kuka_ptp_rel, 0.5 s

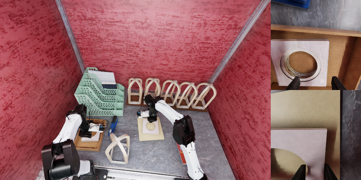R joints 32 137 120 -74 -2 -60, 393 -56 42, -1 2 -100, 100 3 -1, 25. L joints 19 81 57 -67 5 103, 221 364 91, 3 -9 -100, -99 -11 -2, 45. Camera -78 53 872, 69 4 -72, 9 -100 3

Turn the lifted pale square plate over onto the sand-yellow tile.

R: PTP_REL {A1 0.24, A2 0.77, A3 -2.37, A4 2.71, A5 0.47, A6 0.38}
R: GRIP(0.0)
L: PTP_REL {A1 0.81, A2 -0.34, A3 -1.04, A4 1.23, A5 -1.98, A6 0.85}
L: GRIP(45.5)
